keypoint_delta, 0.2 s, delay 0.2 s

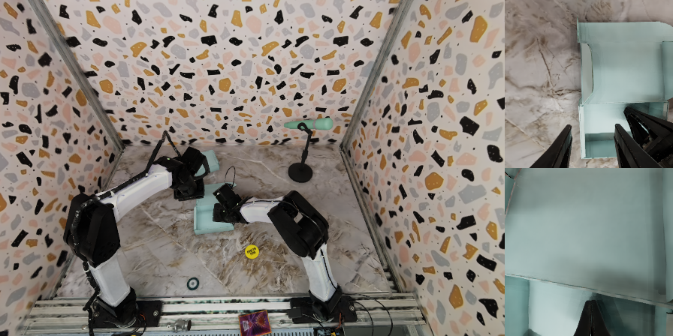R -120 842 479, -44 82 37, 90 41 15, 0. L -208 736 499, 3 96 28, 99 -7 14, 39. Camera 858, 1 75 66, 100 -1 0

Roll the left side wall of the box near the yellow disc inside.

R503506499503504495504503494 L496519553492508488482501487
